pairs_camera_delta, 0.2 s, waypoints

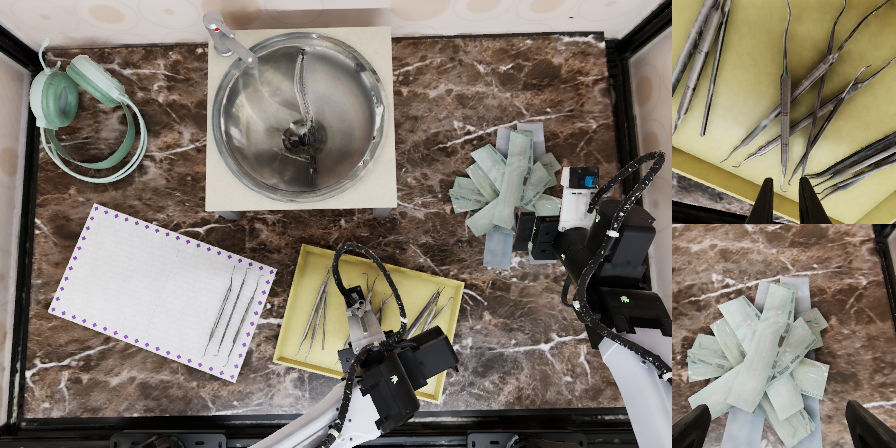R 345 -20 775, 0 -52 85, 100 -3 -2, 94. L 57 211 806, -2 4 100, 95 -30 3, 16. Camera 885, -2 -13 -99

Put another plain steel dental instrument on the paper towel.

R: position x=+0 y=+0 z=+0 rotation rx=+0.0 ry=-0.1 rz=+0.0 | L: position x=-1 y=+2 z=+13 rotation rx=+0.1 ry=+0.2 rz=+0.0 grip=-1
